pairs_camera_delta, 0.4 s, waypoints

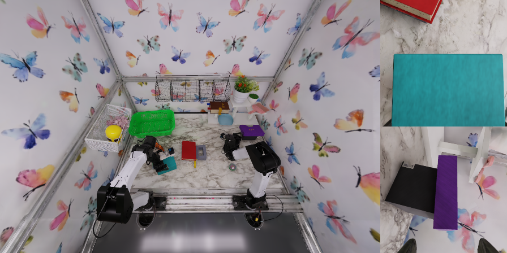R 376 78 948, 68 -42 60, 1 -81 -59, 55. L -160 236 798, 42 49 76, 37 67 -64, 80. Camera 888, 0 -64 -77

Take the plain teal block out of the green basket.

R: position x=+9 y=+6 z=-3 rotation rx=+0.4 ry=+1.8 rz=+0.3 grip=+1 | L: position x=+38 y=+50 z=-17 rotation rx=+5.4 ry=+16.3 rz=+14.1 grip=-41
